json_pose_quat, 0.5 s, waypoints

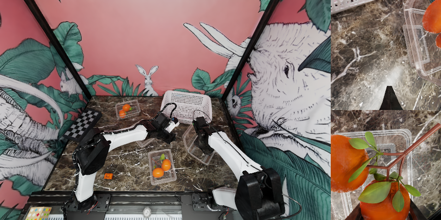R 248 -295 101, 17 -27 -95, -68 -73 9, 54. L 310 -122 82, 12 -63 -77, -67 -62 40, 0. Camera -52 -59 798, 64 -1 -77, 0 -100 1
{"right": {"position": [0.248, -0.295, 0.101], "rotation": [0.097, 0.920, -0.357, 0.129], "gripper": 0.054}, "left": {"position": [0.310, -0.122, 0.082], "rotation": [0.292, 0.883, -0.323, 0.176], "gripper": 0.000}}

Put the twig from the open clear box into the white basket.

{"right": {"position": [0.243, -0.296, 0.110], "rotation": [0.096, 0.920, -0.358, 0.126], "gripper": 0.051}, "left": {"rotation": [0.294, 0.883, -0.322, 0.177]}}
